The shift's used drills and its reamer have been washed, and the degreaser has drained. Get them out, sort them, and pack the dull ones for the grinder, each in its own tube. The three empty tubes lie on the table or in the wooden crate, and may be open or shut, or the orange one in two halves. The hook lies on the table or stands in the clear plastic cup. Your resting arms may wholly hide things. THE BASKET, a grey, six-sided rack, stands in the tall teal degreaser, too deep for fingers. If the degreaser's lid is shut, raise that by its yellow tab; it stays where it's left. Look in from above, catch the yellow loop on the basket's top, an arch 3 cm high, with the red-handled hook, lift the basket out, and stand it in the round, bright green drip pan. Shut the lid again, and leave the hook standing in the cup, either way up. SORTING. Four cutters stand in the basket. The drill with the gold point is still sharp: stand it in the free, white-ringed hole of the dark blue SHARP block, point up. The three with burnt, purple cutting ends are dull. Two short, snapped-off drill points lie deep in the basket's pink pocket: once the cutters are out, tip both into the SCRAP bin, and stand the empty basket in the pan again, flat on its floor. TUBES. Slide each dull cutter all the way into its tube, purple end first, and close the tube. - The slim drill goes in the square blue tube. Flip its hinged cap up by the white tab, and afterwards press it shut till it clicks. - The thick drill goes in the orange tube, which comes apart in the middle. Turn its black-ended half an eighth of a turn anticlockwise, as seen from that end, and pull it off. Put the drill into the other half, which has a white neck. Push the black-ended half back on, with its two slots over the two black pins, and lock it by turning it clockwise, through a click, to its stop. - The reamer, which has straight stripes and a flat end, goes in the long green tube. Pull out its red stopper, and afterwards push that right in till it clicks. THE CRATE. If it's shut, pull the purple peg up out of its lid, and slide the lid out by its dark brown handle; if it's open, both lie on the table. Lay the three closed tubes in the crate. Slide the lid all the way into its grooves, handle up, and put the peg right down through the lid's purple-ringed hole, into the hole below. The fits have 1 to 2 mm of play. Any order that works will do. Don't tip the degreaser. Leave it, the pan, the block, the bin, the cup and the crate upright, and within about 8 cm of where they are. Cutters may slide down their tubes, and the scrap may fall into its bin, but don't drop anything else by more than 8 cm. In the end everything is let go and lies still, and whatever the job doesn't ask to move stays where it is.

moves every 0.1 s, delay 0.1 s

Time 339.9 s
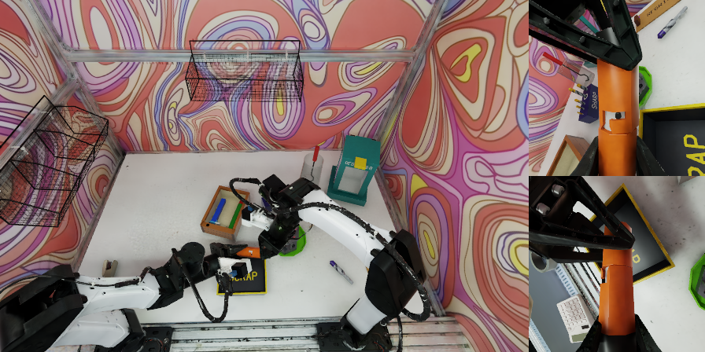C551 R502680326465592482549534580028 L489688333580532550517569430028

R502498502520489494490 L501496501
R502500502520488494490
R501501502519488494490
R501501502520488494490
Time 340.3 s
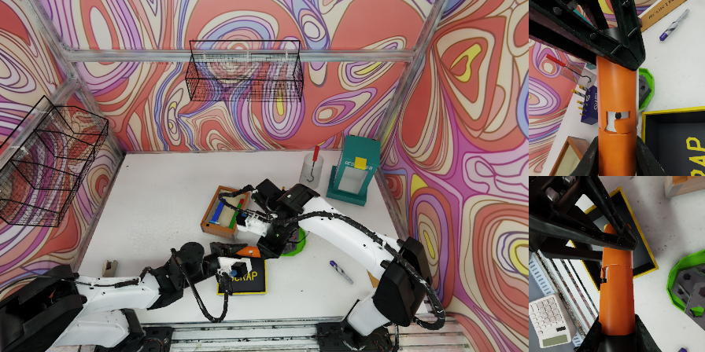C551 R502679326473596497540514590028 L490687333580531551517570430028

R501501502520488494490
R502501502519488494490
R502501502517490494490
R503501502516491495490
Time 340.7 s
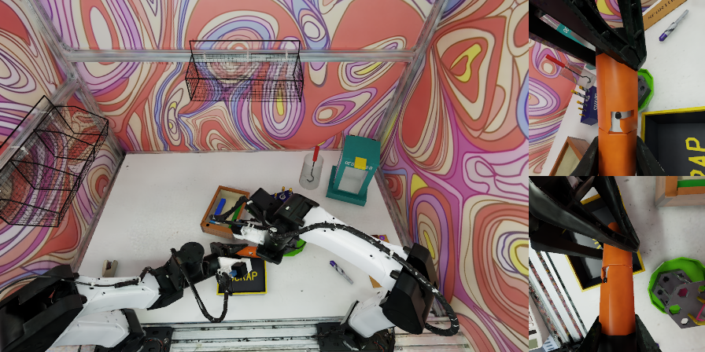C551 R503679326479597512530495595028 L490687333581531550517570430028

R505499500510495497490
R508497499503498499490
R511495498499501500490
R514495496497502501490
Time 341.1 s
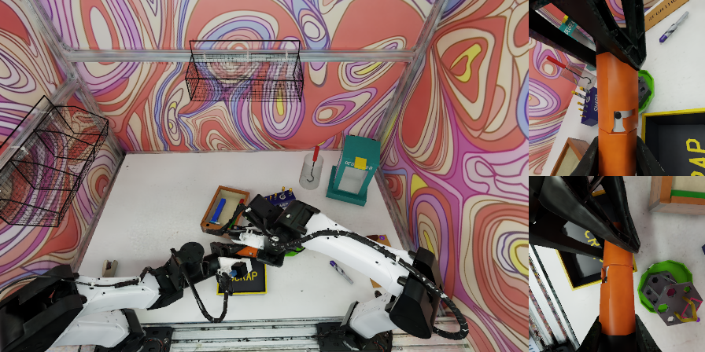C551 R503679327479596516526490596028 L490687333581530550517570430028

R518491493497502501490
R523489491497502500490 L499504499
R534487488500500498490 L497507498
R544484486502498497490 L495511498498499503490
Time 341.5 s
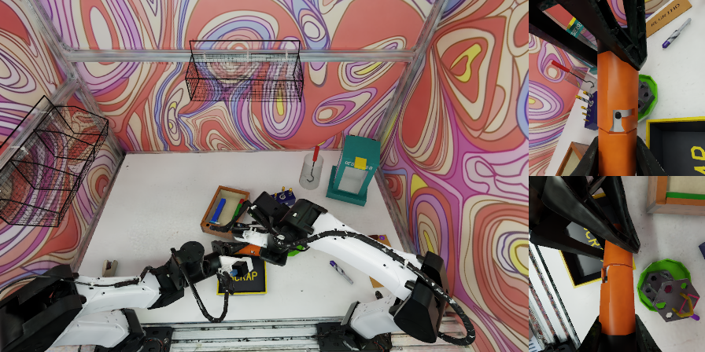C551 R505675326474595517527491596028 L492683332583525550519571432028

R554493493503500498490 L494514499497499504490
R561503501502502499490 L490520501496498506490
R566514509501506499490 L485528504494495508490
R562515510501508494490 L481533506492493509490
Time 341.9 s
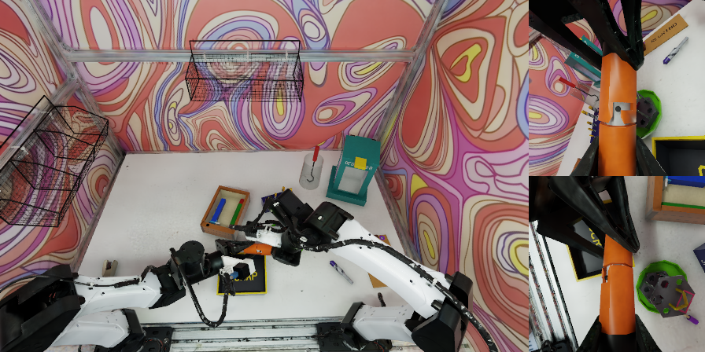C551 R510672325459590515522494597028 L496678331587520545517574435028

R569520514502512490490 L479535507491491509490
R577523521503517488490 L477536509491489509490
R575523520503519485490 L476538510490488510490
R571522518503522479490 L474540511490488510490
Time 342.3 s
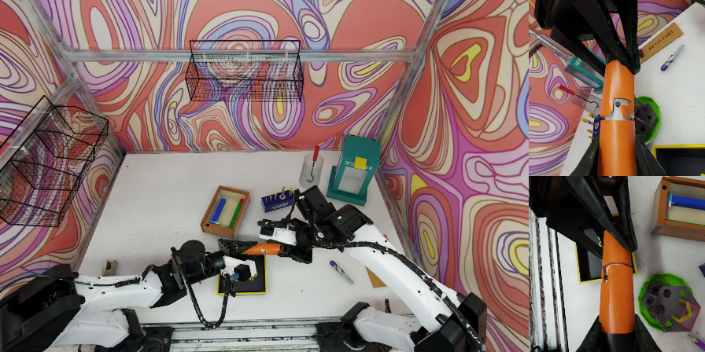C551 R513673326442581509513498599028 L498676329589518542515574435028

R567522517503525473490 L470542513490487511490
R578529524502528474490 L469544513490486511490
R578529524502528474490 L469545513489486511490
R577529522502529473490 L469545513490486511490
